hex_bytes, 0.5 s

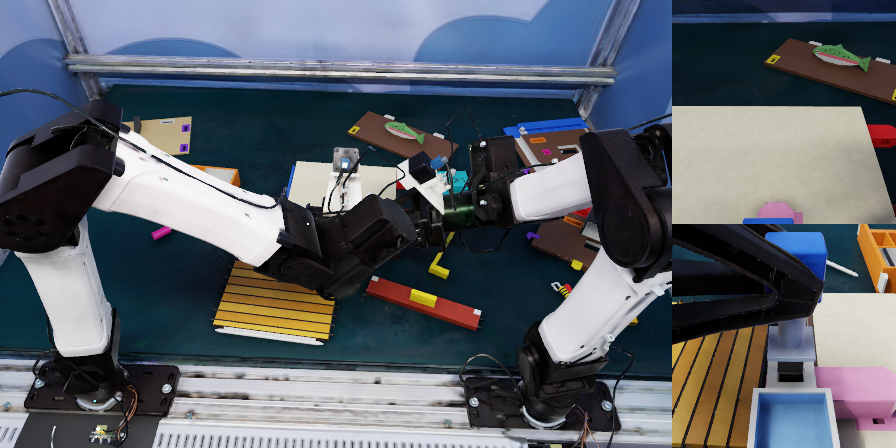R 78 579 535, -95 29 8, 8 0 100, 34. L 16 530 534, 8 28 96, 100 1 -9, 16. Camera 686, 0 74 68, 100 0 0

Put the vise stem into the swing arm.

800800800800800800FFF7C17F480B8027F7808FFF
